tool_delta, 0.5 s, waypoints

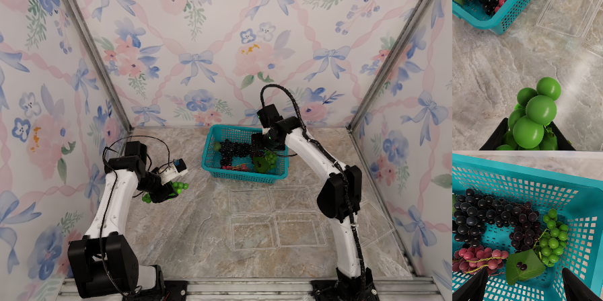R 155 735 622, -9 88 47, 99 6 9, 80. L -187 718 408, 44 86 25, 50 0 -87, 41. Camera 888, 0 78 63, 100 0 0

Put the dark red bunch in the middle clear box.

R501499498501501500499 L500503501498500500459
